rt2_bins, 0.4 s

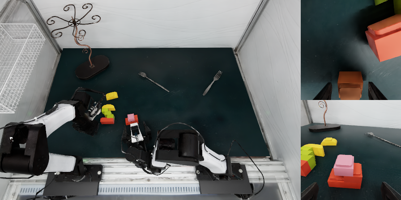R 205 67 48, 97 22 -13, 23 -97 1, 88. L 196 287 24, -1 -1 -100, -36 -93 1, 55. Camera -115 -15 861, 50 1 -87, -1 -100 -1

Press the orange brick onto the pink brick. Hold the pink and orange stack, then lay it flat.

0 143 135 123 128 129 112 13 128 128 128 128 128 128 106
